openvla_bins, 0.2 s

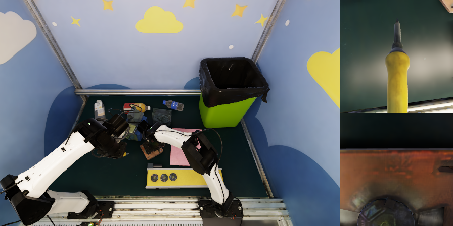R -94 207 922, -11 50 86, 85 -41 34, 61. L -234 187 709, 1 53 85, 98 14 -10, 14. Camera 879, 1 -64 -77

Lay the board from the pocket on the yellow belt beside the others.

127 130 130 128 129 128 164 128 128 128 128 128 128 1
